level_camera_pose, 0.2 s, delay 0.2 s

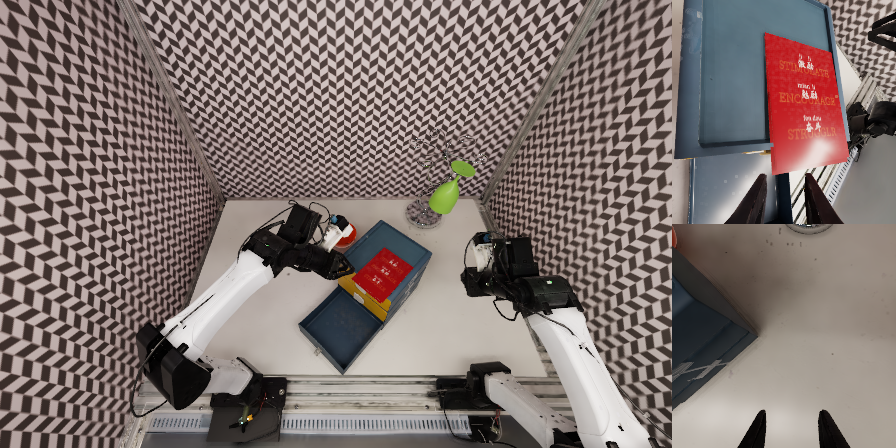R 341 657 345, -5 83 56, 100 1 8, 30. L 18 616 352, 73 67 12, 57 -51 -64, 24. Camera 889, -1 78 63, 100 2 0
R585664336495583556600501508030 L504654338573567512557449436024

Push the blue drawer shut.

L494663328563576516559465427025
